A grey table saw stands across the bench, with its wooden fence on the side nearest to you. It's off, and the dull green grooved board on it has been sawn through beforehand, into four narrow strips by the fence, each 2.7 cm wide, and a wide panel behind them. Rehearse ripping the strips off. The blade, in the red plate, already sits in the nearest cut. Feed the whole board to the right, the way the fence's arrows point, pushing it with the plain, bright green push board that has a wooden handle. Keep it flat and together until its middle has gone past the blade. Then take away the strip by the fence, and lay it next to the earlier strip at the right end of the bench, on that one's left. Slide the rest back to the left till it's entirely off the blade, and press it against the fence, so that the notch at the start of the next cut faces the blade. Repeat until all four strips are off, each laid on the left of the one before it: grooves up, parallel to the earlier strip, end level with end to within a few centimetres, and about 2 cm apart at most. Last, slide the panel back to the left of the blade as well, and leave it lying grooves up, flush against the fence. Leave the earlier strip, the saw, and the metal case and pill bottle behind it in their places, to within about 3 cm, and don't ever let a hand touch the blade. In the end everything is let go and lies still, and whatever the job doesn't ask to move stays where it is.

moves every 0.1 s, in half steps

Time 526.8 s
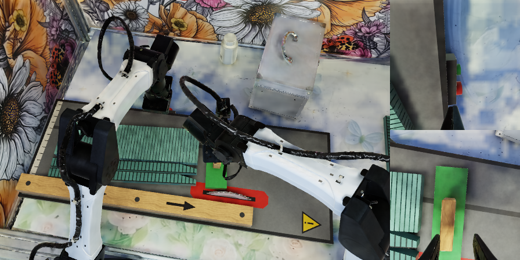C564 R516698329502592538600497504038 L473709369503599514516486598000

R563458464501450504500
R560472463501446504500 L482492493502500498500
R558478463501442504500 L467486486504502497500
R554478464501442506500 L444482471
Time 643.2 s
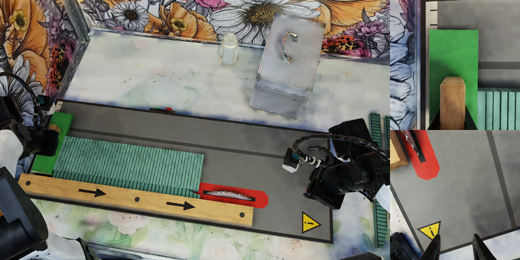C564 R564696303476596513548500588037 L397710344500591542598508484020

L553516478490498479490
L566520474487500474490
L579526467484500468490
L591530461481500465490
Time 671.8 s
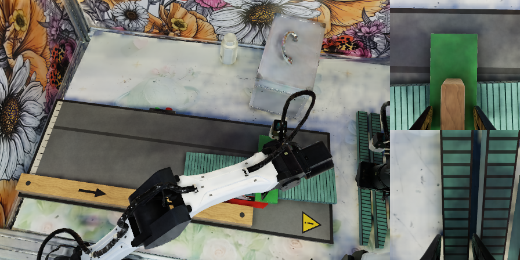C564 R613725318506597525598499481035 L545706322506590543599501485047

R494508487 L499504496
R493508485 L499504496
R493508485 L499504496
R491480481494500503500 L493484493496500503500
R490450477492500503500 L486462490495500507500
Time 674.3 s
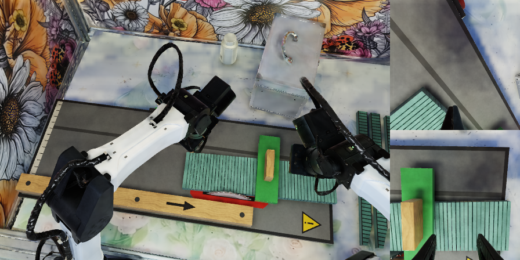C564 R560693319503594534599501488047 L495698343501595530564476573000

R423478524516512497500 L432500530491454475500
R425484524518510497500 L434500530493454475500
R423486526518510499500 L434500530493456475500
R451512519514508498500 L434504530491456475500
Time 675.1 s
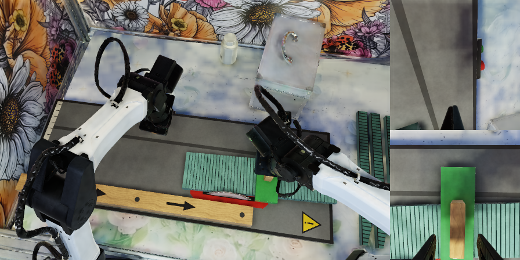C564 R544697321503592539599502487047 L474701353503597525525475594000

R508502509507504495500 L483518519492484489500
R507502507505504495500 L482522524490484492500
R509502506505504493500 L489514520495490493500
R509502506505504493500 L501510516495494493500
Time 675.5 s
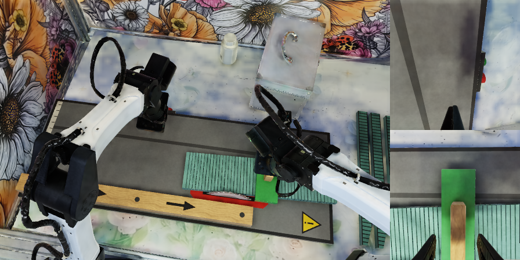C564 R544697321504592540599502486047 L471705356503597522517478596000

R507502505505502493500 L504510511495498495500
R507504503 L506514511493498495500
R504502501 L504518509493498495500
L502516510493498495500
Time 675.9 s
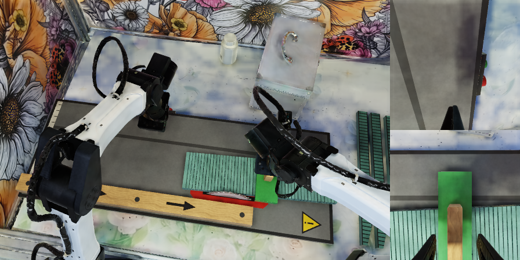C564 R545697322507591542599500485047 L471707357502598520517479596000

L502514510493498495500
L504508509495500495500
L503504506495500495500
L502502502495500495500
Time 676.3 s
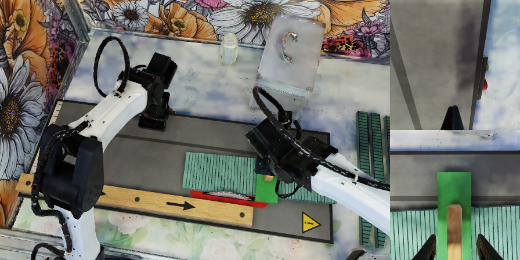C564 R545697322507591542599499485047 L471709358502598519516480597000

hold
hold
hold
hold
hold
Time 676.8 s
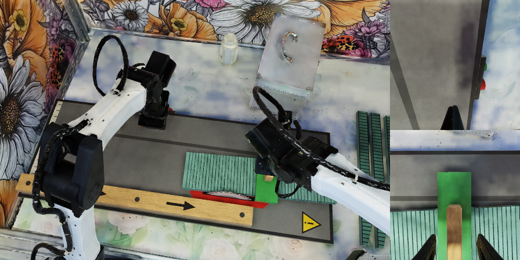C564 R545697322507591542599499485047 L471709358504598519515481597000

L501500496
hold
hold
hold
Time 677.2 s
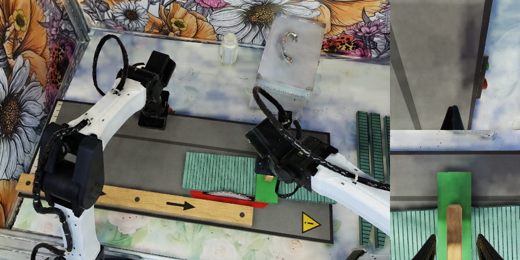C564 R545697322507591542599499485047 L471709358505598517515482597000

hold
R496514501
R492526503501500504500
R492540501
R494548499
R494544499500500502500
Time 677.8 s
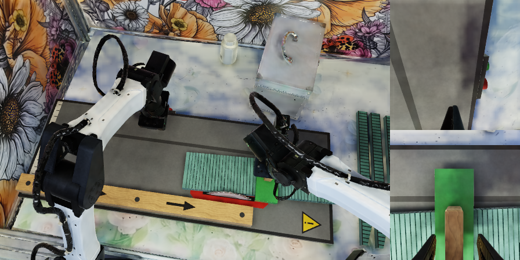C564 R545703322507591541599499485047 L471709358505598517516482597000

R494538499
R494524499
R494514499
R494506501500500502492
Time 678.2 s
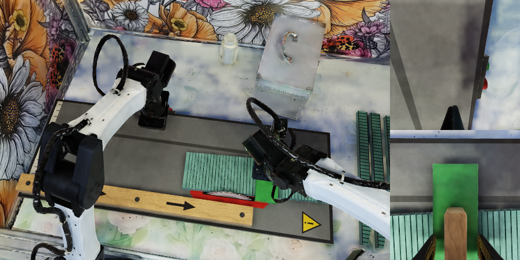C564 R544706322507591542599499485046 L471709358505598517516482597000

R496504501498500502492
R500506498
hold
hold
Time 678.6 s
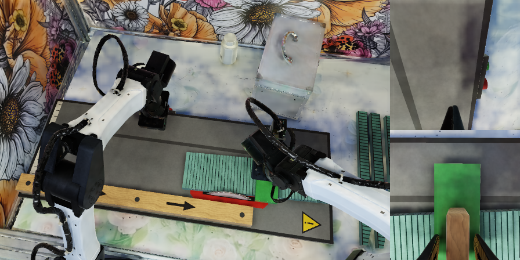C564 R544706322506591541599500486040 L471709358505598517516482597000

hold
R502502498500502500460
R502502498500500500460
R502502500500500500481
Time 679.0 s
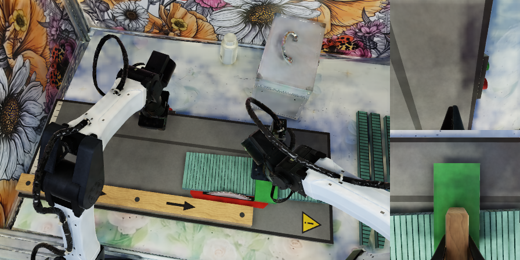C564 R544706322506591541599500485020 L471709358505598517516482597000

R502502500500500500481
R500502498500500500481
R505472495
R511440492
R531426490500498502490
R545412492503496504490
R561424501509496506490
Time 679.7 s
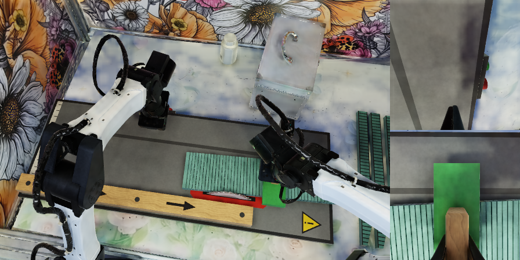C564 R549702319506593537599499485020 L471709358505598517516482597000

R570444504513494504490
R573466501511492502490
R577480496508490501490
R575478501510490500490
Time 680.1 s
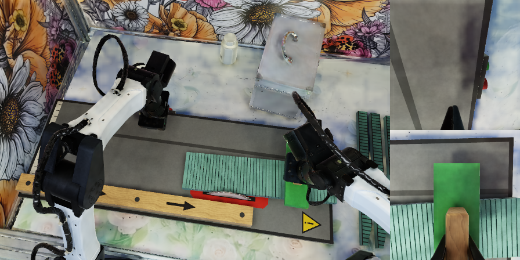C564 R563700317506593537599500483020 L471709358505598517516482597000

R574472503512488500490
R572470505514486499490
R570470508514486499490
R572472505514486499490
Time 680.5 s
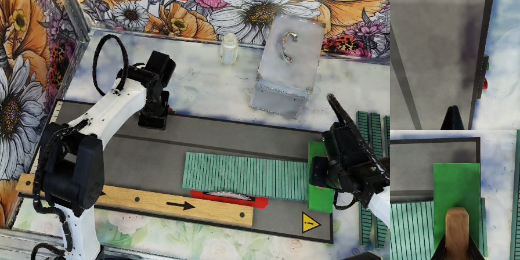C564 R577700314506593537598500482020 L471709358505598517516482597000

R572472507514484499490
R572472507516484497490
R571472510516482497490
R571476512515484495490
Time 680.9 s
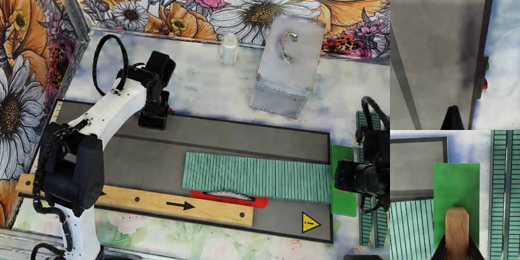C564 R591701312506593537598501481020 L471709358505598517516482597000

R574478515515484495490
R561498522515486495490
R543516527516486497490
R522512531514486498490
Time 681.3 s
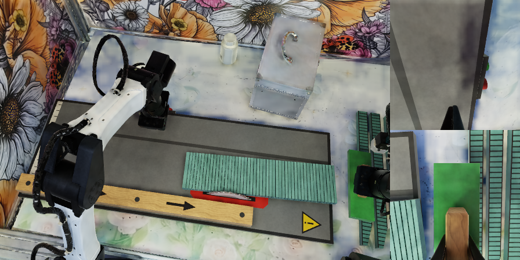C564 R601705310507593536598500481020 L471709358505598517516482597000

R506514535514488498490
R502506542518492497490
R503502540520494496490
R500488547518496497490
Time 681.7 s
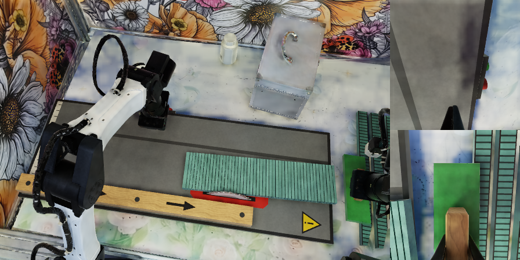C564 R601711310506594535599500483020 L471709358505598517516482597000

R498472555519498494490
R497464562519498494490
R500458559519500494490
R502458557519502494490
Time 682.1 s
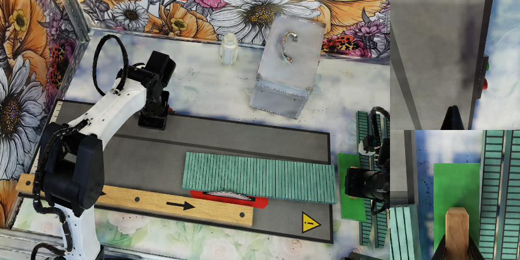C564 R599713312505594534599501484020 L471709358505598517516482597000

R502458557519500494490
R498462555517500495490
R497464553518498497490
R501462551518500497490
